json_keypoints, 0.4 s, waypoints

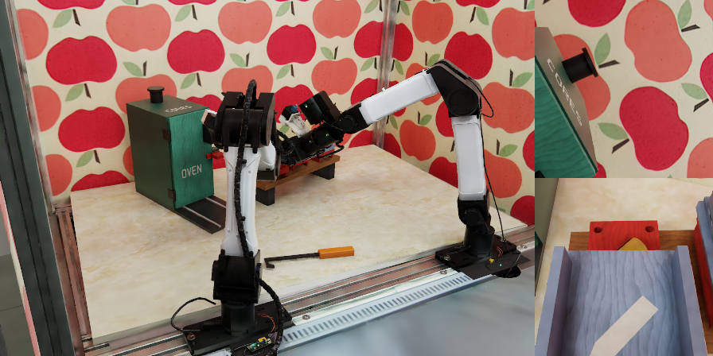R 423 -21 151, 77 27 -58, 33 -94 0, 78. L 449 165 291, 89 37 28, -12 -40 91, 92. Camera -699 577 632, 83 -40 -40, -43 -90 0
{"right": {"points": [331.1, -53.4, 220.5, 406.5, 25.5, 150.8, 439.2, -66.6, 150.3]}, "left": {"points": [342.9, 120.6, 257.4, 442.9, 141.9, 341.7, 456.0, 187.3, 240.0]}}

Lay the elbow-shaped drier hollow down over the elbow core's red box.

{"right": {"points": [330.8, -53.9, 221.5, 409.3, 19.8, 152.8, 437.9, -62.9, 152.5]}, "left": {"points": [346.8, 116.3, 240.4, 450.1, 138.7, 320.6, 458.8, 183.4, 217.0]}}
